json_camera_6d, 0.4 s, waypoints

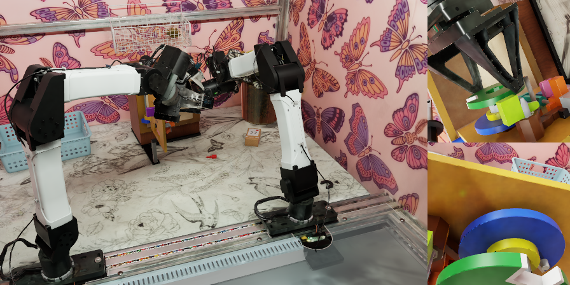R -121 -131 1216, -93 34 -10, -32 -68 65, 71. L -113 -121 1093, 2 3 100, -18 98 -2, 82. Camera 715, 0 -86 -51
{"right": {"position": [-0.121, -0.131, 1.216], "rotation": [-0.153, -0.644, -0.749, -0.324, -0.684, 0.654], "gripper": 0.071}, "left": {"position": [-0.113, -0.121, 1.093], "rotation": [0.983, 0.182, -0.025, -0.182, 0.983, -0.025], "gripper": 0.082}}

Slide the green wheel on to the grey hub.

{"right": {"position": [-0.124, -0.132, 1.218], "rotation": [-0.157, -0.642, -0.751, -0.315, -0.688, 0.654], "gripper": 0.031}, "left": {"position": [-0.114, -0.120, 1.093], "rotation": [0.982, 0.183, -0.038, -0.184, 0.983, -0.022], "gripper": 0.082}}
